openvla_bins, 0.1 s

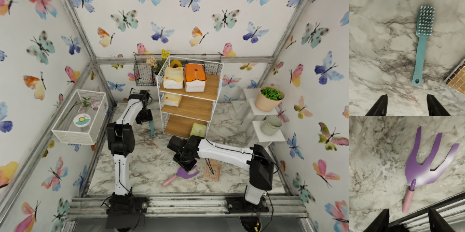R 43 263 789, -14 58 80, 75 60 -30, 51. L -192 40 972, -3 52 85, 96 -24 17, 51. Camera 896, -1 -63 -77

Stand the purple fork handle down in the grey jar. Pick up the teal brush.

123 132 129 125 132 130 144 130 129 131 127 129 129 143
